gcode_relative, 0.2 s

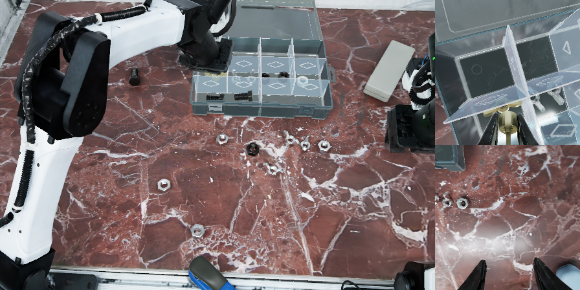R 247 -303 141, 28 -1 -96, 0 -100 1, 49. L 484 28 49, 38 -22 -90, -27 -95 12, 19. Camera -124 -5 708, 53 3 -85, 5 -100 0

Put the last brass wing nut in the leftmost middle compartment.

T1 G91 G1 X0.0 Y0.0 Z0.0 A0.0 B0.0 C0.0 S49.7
T2 G91 G1 X0.0 Y0.0 Z0.2 A0.0 B0.0 C0.0 S6.9
